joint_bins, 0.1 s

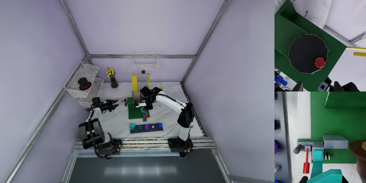R joints 44 109 102 -73 -10 -51, 263 -6 157, -2 22 -97, 100 10 0, 33. L joints 21 79 42 -21 68 -65, 315 257 169, 52 -80 -31, 57 5 82, 37. Camera -126 80 892, 62 -2 -78, -2 -100 1

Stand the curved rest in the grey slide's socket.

128 128 128 128 128 128 59 128 128 128 128 128 128 102
